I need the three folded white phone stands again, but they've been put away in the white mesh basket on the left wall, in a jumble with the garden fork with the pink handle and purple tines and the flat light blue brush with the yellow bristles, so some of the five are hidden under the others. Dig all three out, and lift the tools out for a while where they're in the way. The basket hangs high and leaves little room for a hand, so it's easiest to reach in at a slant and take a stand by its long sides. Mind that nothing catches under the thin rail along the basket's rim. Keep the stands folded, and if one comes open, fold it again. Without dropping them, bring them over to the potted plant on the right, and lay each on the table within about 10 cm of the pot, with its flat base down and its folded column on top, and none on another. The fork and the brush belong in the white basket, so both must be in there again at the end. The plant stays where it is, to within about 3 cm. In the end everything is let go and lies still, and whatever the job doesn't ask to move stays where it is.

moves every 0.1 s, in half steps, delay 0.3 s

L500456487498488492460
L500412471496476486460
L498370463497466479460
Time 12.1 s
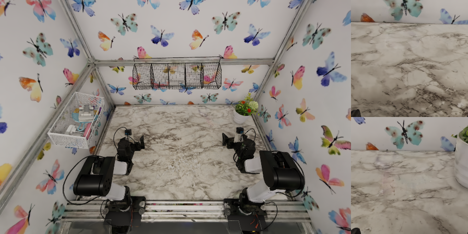C550 R584693381489524597599504511094 L434696377501531595600496501093

L489370459491460476471
L481412449473456475481
L477440442462454476495
L476438439463452478500
L475422437469450477500
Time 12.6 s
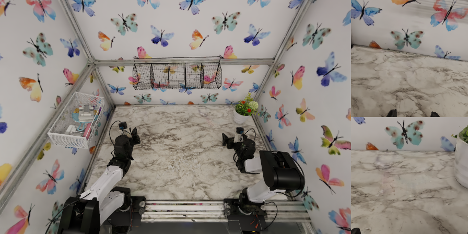C550 R584693381489524597599504511094 L437666373491522597598483512025

L471412434474448477500
L467408434476448478500
L456408430479446479500
L448416427477446480500
L431424418477448480500
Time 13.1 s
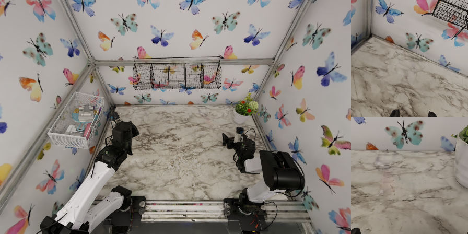C550 R584693381489524597599504511094 L437645365477534591589470533025

L416426411478450482500
L411450414480456485500
L408468417481462487500
L412488426481470491500
L424492436482478491500
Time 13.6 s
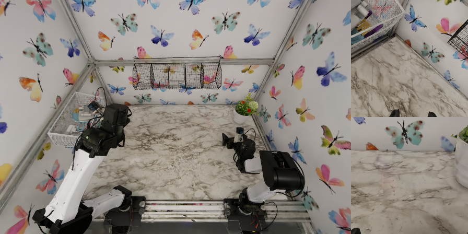C550 R584693381489524597599504511094 L430622355461546580571459558025

L438492447484486490500
L452492459487494491500
L466494470488500493500
L486502484489506496500
L493500490490508498500
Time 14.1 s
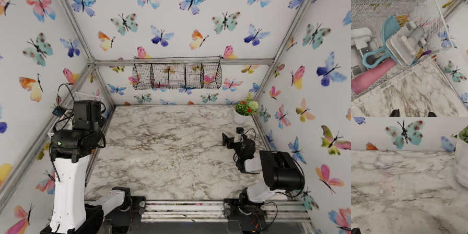C550 R584693381489524597599504511094 L411615341447553567550456574025

L491500491492506497500
L484494490495502498500
L486494489495502498500
L491496491
L491496491495502498500
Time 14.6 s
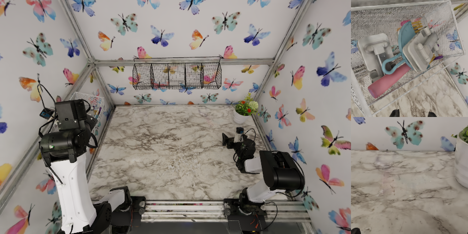C550 R584693381489524597599504511094 L406614338448557564547457577025

L491496491
L492494493
L495498494
hold
hold
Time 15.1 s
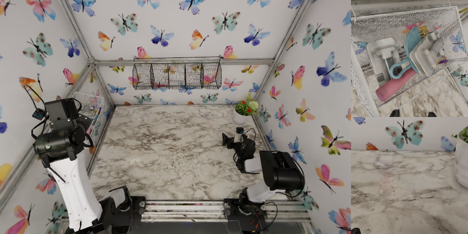C550 R584693381489524597599504511094 L403612336447558562544457579025

hold
hold
hold
hold
hold
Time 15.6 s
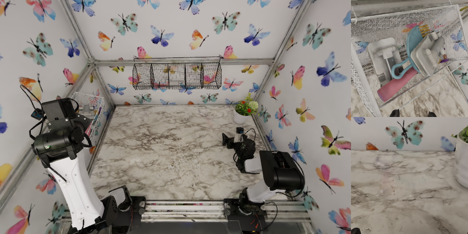C550 R584693381489524597599504511094 L403612335449559562546458578025

hold
hold
L492506521493508503540
L485512543483520510540
L478518561476530516535
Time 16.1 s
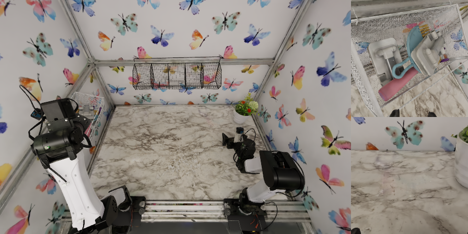C550 R584693381489524597599504511094 L403612335448559562546458578025

L476520571474536519516
L477516573476540520508
L478508572477542522500
L479504569480542523500
L481502568481542525500
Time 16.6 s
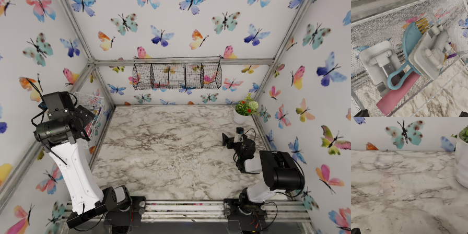C550 R584693381489524597599504511094 L399617344453566558557473577079

L479506567478542524500
L477508568478542524500
L477512568477540522500
L479516563474540521500
L488510541483530515500
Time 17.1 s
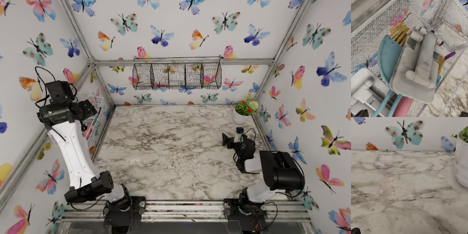C550 R584693381489524597599504511094 L394621357460572557577493563080

L490512536482528513500
L494514529482526513500
L491510533484524512500
L496516524486518507500
L499516521486516507500
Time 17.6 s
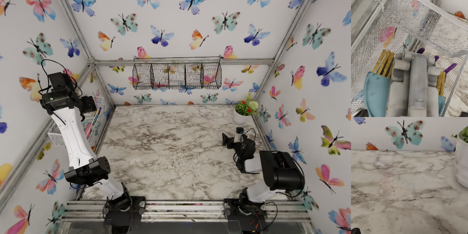C550 R584693381489524597599504511094 L389623368463575555588509546080

L500512518487514506500
L500508518489514505500
L497512517488512503500
L499516516488512503500
L501516515488510503500
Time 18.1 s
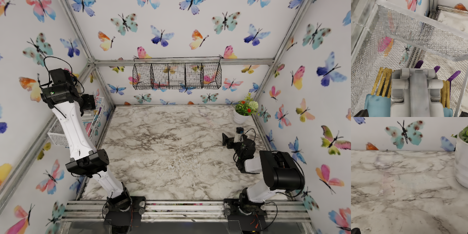C550 R584693381489524597599504511094 L387624374464576553592519535080

L502516514488510503500
L502512510492508502500
L505512506493506499500
L507510501495504498500
L506508504
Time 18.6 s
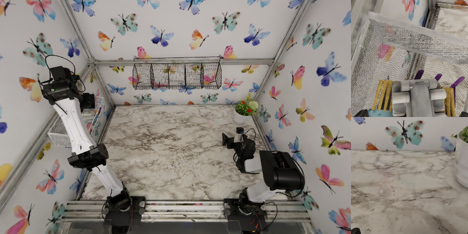C550 R584693381489524597599504511094 L385625376465578552593523529080

L504510505
L504510505
L504508505
L504508505
L504508503
L501502502
hold
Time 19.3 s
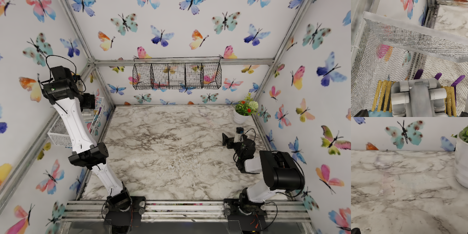C550 R584693381489524597599504511094 L385625376465579551593524527080

L500494500
L500494500
L500496500
L500496500
L500496500
L500496500
L500496500
L500496500
L495512504496504502500
L493526508490508502500
L493524508490508502500
L492518506491510504500
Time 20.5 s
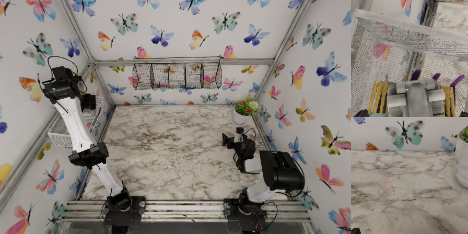C550 R584693381489524597599504511094 L386627377466580550594523526080

L490522507491510504500
L489528510488510503500
L491526509490508502500
L491518509492508502500
L491524509492506502500
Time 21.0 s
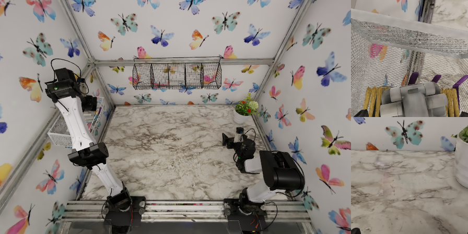C550 R584693381489524597599504511094 L385632378468583546595526519080

L491528509489506501500
L490530507489506501500
L491520504492506502500
L491518504492504502500
L494518501493502499500
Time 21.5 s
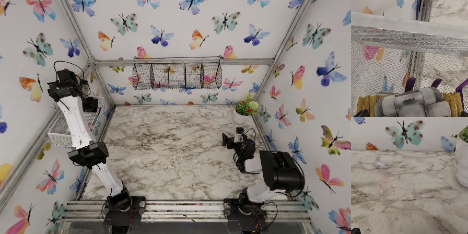C550 R584693381489524597599504511094 L384634379469584544595527515080

L494516501493500499500
L494516501493500499500
L494516501493500499500
L496516500495500498500
L496514497495500498500
L501510497
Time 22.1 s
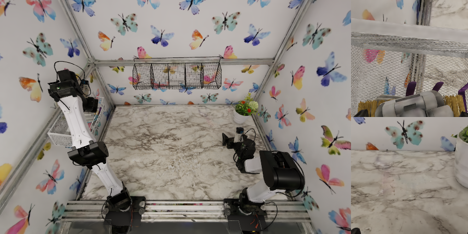C550 R584693381489524597599504511094 L384635380468584544595529513080

L503508496
L503508496
L503508496
L503508496
L504506498
L503504496
L503504496
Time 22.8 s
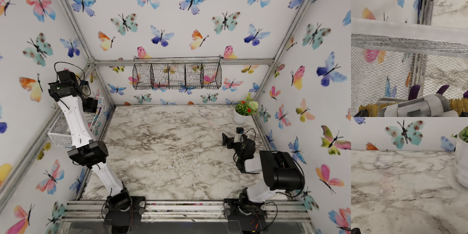C550 R584693381489524597599504511094 L383636380468584543595529513080

L503504496
L503504496
L503504496
L503504496
L501504497
L501502497
L501504497
L503502496
L501502497497500499460
L501502497497500499460
L497498499501498502460
L497498499501498502460
L496498500501498502460
L499490498503500501490
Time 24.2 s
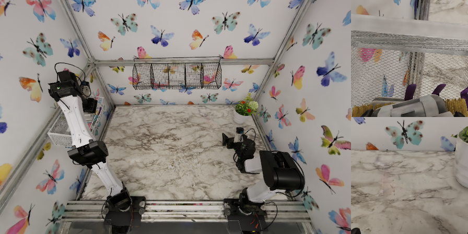C550 R584693381489524596599504511094 L384637380470585543595527512069

L503480496505500502490
L508468494510502502490
L510456493515504504490
L513440494520504506490
L517424494526506508490
L523404493535506508490
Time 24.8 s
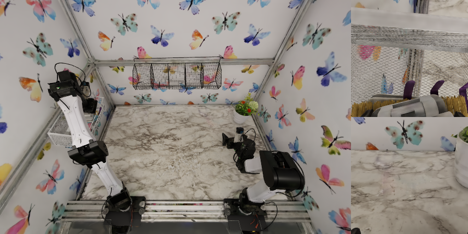C550 R584693381489524596599504511094 L384637379471586542596527511069

L529398495539506508490
L524420495532504507490
L519436493527504505490
L515444495522502505490
L512446501522502505490
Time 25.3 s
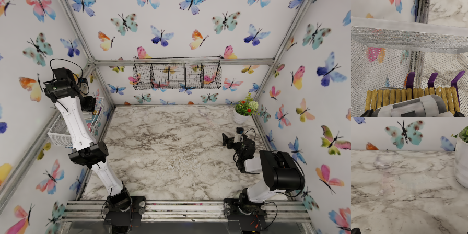C550 R584693381489524596599504511094 L386629378470582549595528512069

L510448502523502507490
L510458502520502504490
L507464506517502503490
L502460510519500507490
L499468512516500506490
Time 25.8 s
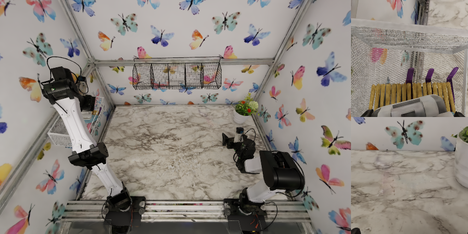C550 R584693381489524596599504511094 L388627375471581551595527512069

L498486510508500503490
L495496504
L496502502
L498504501
L498504501
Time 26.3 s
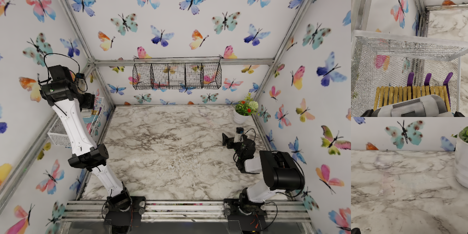C550 R584693381489524596599504511094 L388622377469576557595528514069

L498504501
L498504501
L498504501
L498504501
L498504501
L498504501
L498504501
L528500502500498496490
L556498507501496493490
L581498508502496490490
L589498502501494488490
L583500494500492491490
L581498489501492493490
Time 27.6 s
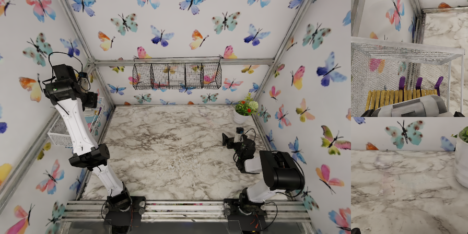C550 R584693381489524596599504511094 L396622380472576559596525513069

L578500488499492494490
L578500492502492495490
L573508496498494496490
L573516495496494495490
L565524498496494495490
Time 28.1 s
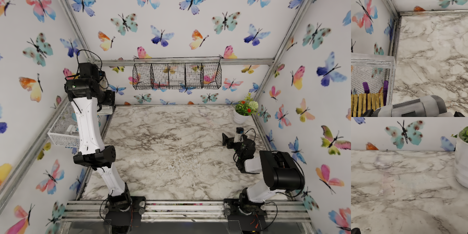C550 R584693381489524596599504511094 L415623383478577559597520511069

L561538498491494495490
L555546501494496496490
L553542504500496496490
L551542505505498497490
L549536510512498497490
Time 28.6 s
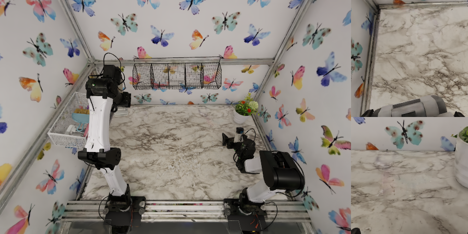C550 R584693381489524596599504511094 L430630384482582554598516508069

L547540516514498496490
L546540518514498496490
L547542520514498496490
L547544520514500496490
L545546516513500494490
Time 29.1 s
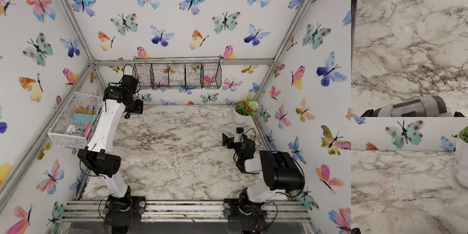C550 R584693381489524596599504511094 L442644385486585551599514505069

L543544517514500493490
L543544517514498493490
L546544518514500493490
L546544518514500493490
L545546516513500494490
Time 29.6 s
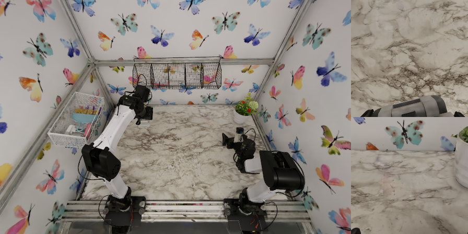C550 R584693381489524596599504511094 L454660388491585552600510502069

L544550519513500494490
L546554518510500493490
L545562521508498494490
L548570522505498496490
L548576522505500496490
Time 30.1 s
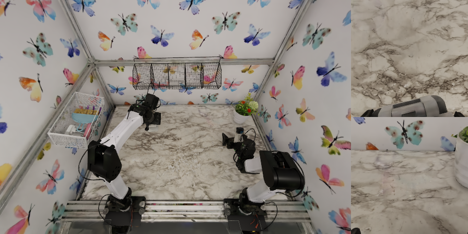C550 R584693381489524596599504511094 L463671390496584555600505500069

L546578518503500496490
L545576516504500494490
L546574518504500494490
L548574517504500494490
L550576516502500495490
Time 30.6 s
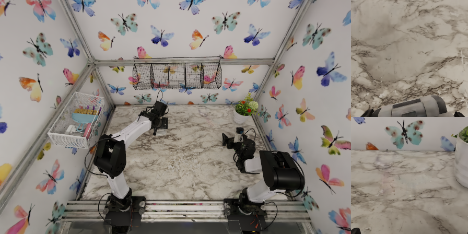C550 R584693381489524596599504511094 L474687393500583556600501498069

L549578515502502495490
L546576514501502493490
L530556508
L520550504
L512548501
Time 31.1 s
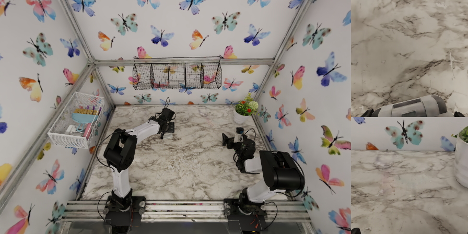C550 R584693381489524596599504511094 L484701396504583556600497497069

L508552498
L505554496
L502548495
L500538496
L500532496
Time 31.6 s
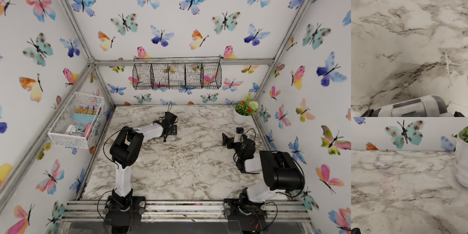C550 R584693381489524596599504511094 L487709397506582557600494497069

L498532492
L498534492
L498536490
L498534490
L497528488
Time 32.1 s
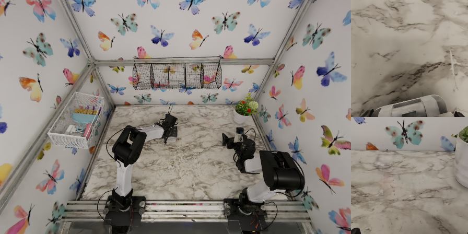C550 R584693381489524596599504511094 L487713398507582557600494497069

L497522488
L497520488
L497520488
L495520489
L495518489
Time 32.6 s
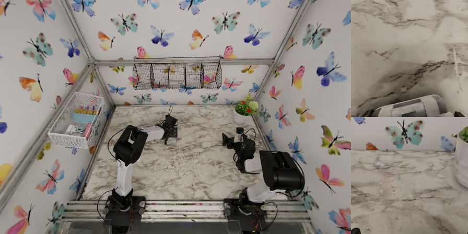C550 R584693381489524596599504511094 L487715398507581558600494497069

L495510494
L496504497
hold
hold
L498500501501500502522
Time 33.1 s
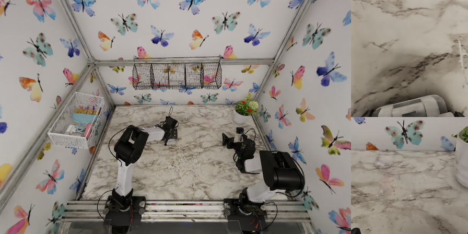C550 R584693381489524596599504511094 L487718397506583556600495496069

L498500501501500502522
L498500501500500500519
hold
hold
hold
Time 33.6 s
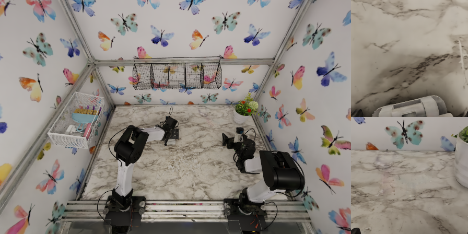C550 R584693381489524596599504511094 L487718397506582556600495497089

R477502498497500499500 L498488496
R455506494495498498500 L498476492
R437508492492498497500 L498448486
R438506489490502498500 L497420479
R445504491491506500500 L497392475
R450504492491508500500 L498374477
R473500499494510501500 L498398486
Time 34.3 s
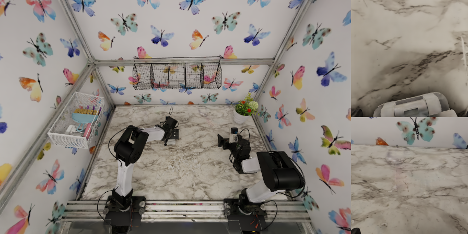C550 R573695380484527595599502516094 L486716395505584555600496497089

R479496503496510500500 L484410479503496501460
R479488508498508501500 L467420467501494506460
R466484507500506500500 L455412459502494508475
R472482506 L462420467503494505495
R474484506501506502500 L457422465503494507500
